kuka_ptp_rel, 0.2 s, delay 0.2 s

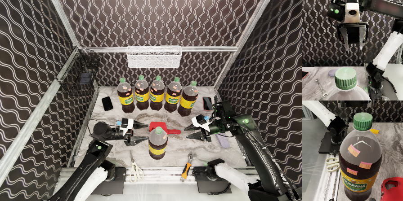R joints 16 57 70 -78 -63 -61, 123 -118 327, -5 91 -41, 100 4 -2, 35. L joints -25 35 29 18 63 -10, 123 82 342, 3 -100 7, -100 -3 -1, 57. Camera -124 57 884, 62 -1 -78, -1 -100 0

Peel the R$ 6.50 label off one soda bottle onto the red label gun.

R: PTP_REL {A1 11.44, A2 -9.26, A3 -8.74, A4 11.42, A5 12.93, A6 16.18}
R: GRIP(34.1)
L: PTP_REL {A1 -7.24, A2 5.04, A3 1.13, A4 2.12, A5 -7.30, A6 1.32}
L: GRIP(56.1)
